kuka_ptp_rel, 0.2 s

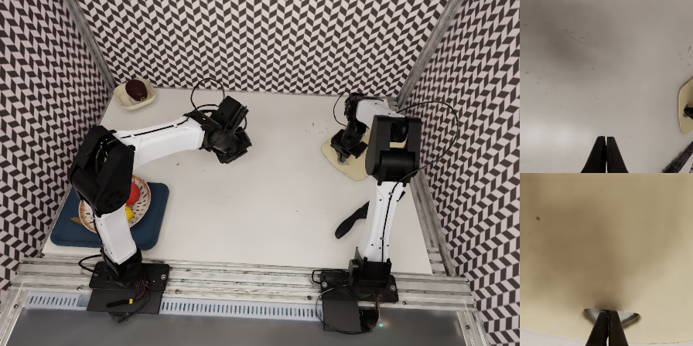R joints -1 128 97 -59 -2 39, 422 -309 16, 0 1 -100, -64 -77 0, 0. L joints -38 103 77 -32 0 -64, 358 29 114, 40 -31 -86, 35 -82 46, 0. Camera -193 -28 844, 55 0 -84, 4 -100 3

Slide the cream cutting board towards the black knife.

R: PTP_REL {A1 0.43, A2 0.40, A3 -1.13, A4 0.19, A5 -0.36, A6 0.37}
